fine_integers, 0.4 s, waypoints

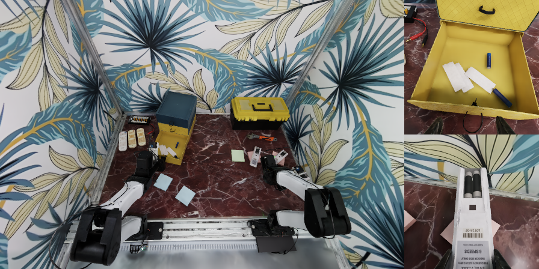R 205 -428 78, 15 -80 -58, -98 -19 2, 40. L 330 242 109, 81 -18 -56, -15 -98 11, 52. Camera -113 76 901, 60 -6 -80, -3 -100 5
20549,-42798,7812,18261,-14895,9294,3963,32976,24223,10879,26363,-1229,13817,5167

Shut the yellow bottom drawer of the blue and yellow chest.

20560,-42797,7810,18266,-14886,9290,0,30704,24090,9642,24549,-3405,17330,5170
